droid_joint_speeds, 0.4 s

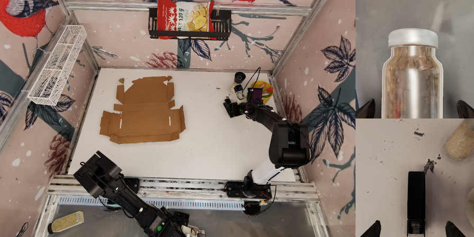R joints 1 95 54 -10 -13 -15, 415 -268 74, 60 22 -77, 34 -94 0, 69. L joints -125 96 53 -24 -11 -22, -182 -7 40, -8 -43 -90, -98 18 0, 91. Camera -160 29 929, 50 1 -87, 3 -100 1

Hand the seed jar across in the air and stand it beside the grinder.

[-0.04, -0.20, -0.24, 0.29, -0.09, 0.03, 0.23, -0.01, 0.01, 0.00, 0.00, -0.01, -0.01, 0.00]
